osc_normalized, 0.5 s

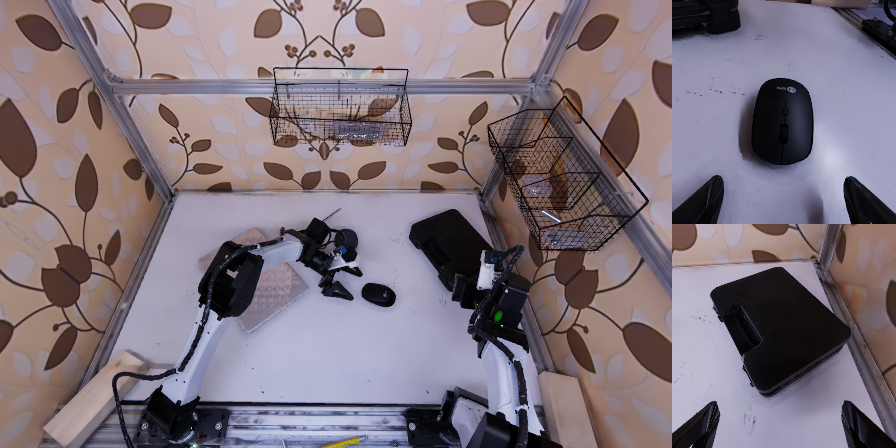R 301 -395 143, 85 -12 -52, -14 -99 0, 85. L 354 -92 25, -36 -82 -45, -93 33 15, 82. Camera -127 -54 893, 63 1 -77, 0 -100 -1

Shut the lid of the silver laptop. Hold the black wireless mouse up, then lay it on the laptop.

[0.000, 0.000, 0.000, 0.000, 0.000, 0.000, -0.85, -0.013, -0.057, -0.065, -0.004, -0.007, -0.002, -0.77]
